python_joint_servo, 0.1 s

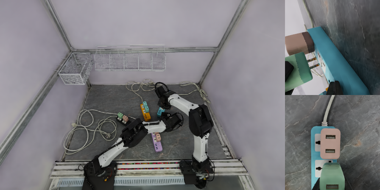R joints 27 116 92 -49 20 48, 429 -152 86, 39 -18 -90, -42 -91 0, 26. L joints -63 143 105 -16 -54 52, 379 -137 40, 88 4 -48, -48 14 -87, 0. Camera -109 41 884, 63 -1 -77, -2 -100 0
right.servo_j([0.471, 2.031, 1.598, -0.853, 0.350, 0.835])
right.gripper.move(0.026)
left.servo_j([-1.102, 2.488, 1.839, -0.271, -0.943, 0.915])
left.gripper.move(0.000)

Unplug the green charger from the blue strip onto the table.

right.servo_j([0.422, 1.985, 1.717, -1.022, 0.306, 0.679])
right.gripper.move(0.000)
left.servo_j([-1.131, 2.473, 1.910, -0.360, -0.979, 0.880])
